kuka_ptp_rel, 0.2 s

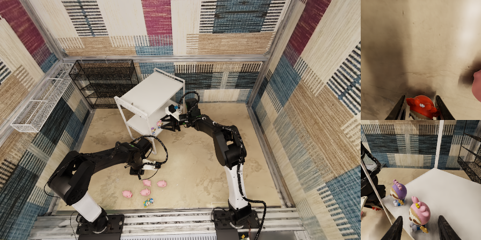R joints 21 125 92 2 -71 -30, 433 27 190, -7 98 -16, 100 7 -1, 47. L joints -34 97 54 -43 -6 57, 248 159 23, 9 5 -99, -100 1 -9, 36. Camera -117 -60 898, 63 -1 -78, -3 -100 -1

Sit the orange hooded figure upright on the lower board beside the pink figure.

R: PTP_REL {A1 -3.17, A2 -1.03, A3 1.28, A4 -9.69, A5 -2.29, A6 -7.16}
R: GRIP(47.3)
L: PTP_REL {A1 -3.22, A2 2.90, A3 5.08, A4 -3.79, A5 1.45, A6 -7.78}
L: GRIP(29.5)
